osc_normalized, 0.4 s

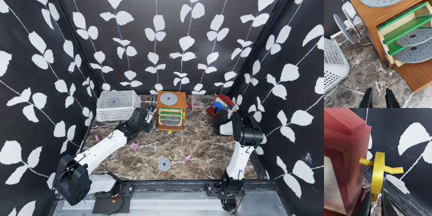R 448 -463 83, 59 -77 -25, -73 -64 22, 17. L 333 123 190, 70 -30 -64, -52 -84 -17, 20. Camera -122 56 856, 64 -1 -77, -1 -100 1

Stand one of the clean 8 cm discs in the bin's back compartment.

[-0.107, 0.165, 0.057, 0.000, -0.002, 0.018, 0.67, 0.413, 0.082, 0.112, -0.151, 0.057, 0.441, 0.58]
